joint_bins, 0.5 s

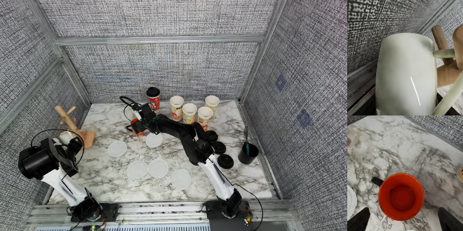R joints 44 135 110 -15 -1 0, 455 138 112, 54 52 -66, 70 -71 1, 93. L joints 40 109 26 63 20 -31, 351 522 63, 90 29 -34, 44 -68 59, 72. Camera -170 -67 874, 66 0 -75, -2 -100 -2

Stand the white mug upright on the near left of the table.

128 128 128 128 128 128 255 128 129 128 129 129 128 88
